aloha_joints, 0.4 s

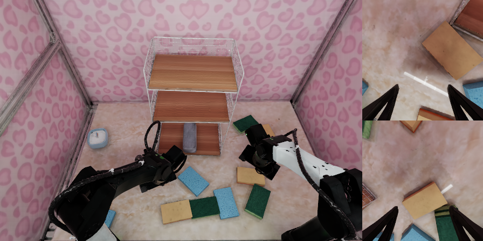R joints 16 90 59 -48 12 56, 305 -253 81, 24 -15 -96, -65 -76 -4, 93. L joints -40 93 56 -48 -21 -64, 259 167 59, 29 23 -93, 44 -89 -9, 93. Camera -111 55 885, 64 0 -77, 0 -100 -1
[-0.704, 1.625, 0.972, -0.831, -0.372, -1.115, 0.99, 0.285, 1.564, 1.027, -0.833, 0.217, 0.981, 0.99]

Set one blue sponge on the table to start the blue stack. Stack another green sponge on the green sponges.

[-0.780, 1.720, 1.115, -0.950, -0.325, -1.292, 1.00, 0.234, 1.743, 1.225, -0.804, 0.284, 1.024, 1.00]
